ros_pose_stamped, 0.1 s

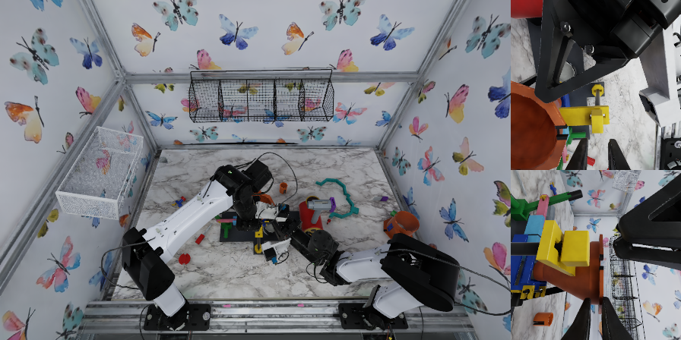R 256 2 177, 71 71 -2, 2 1 100, 14. L 216 58 204, -2 -26 -97, -100 7 0, 20. Camera -114 60 881, 63 0 -77, -1 -100 0
right_pose: {position: {x: 0.2561, y: 0.0020, z: 0.1766}, orientation: {x: 0.275, y: 0.658, z: 0.649, w: 0.265}}
right_gripper: {position: 0.0136}
left_pose: {position: {x: 0.2162, y: 0.0576, z: 0.2043}, orientation: {x: 0.678, y: -0.724, z: 0.088, w: 0.097}}
left_gripper: {position: 0.0204}

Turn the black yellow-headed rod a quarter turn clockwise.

right_pose: {position: {x: 0.2574, y: 0.0039, z: 0.1824}, orientation: {x: 0.273, y: 0.652, z: 0.656, w: 0.265}}
right_gripper: {position: 0.0125}
left_gripper: {position: 0.0202}
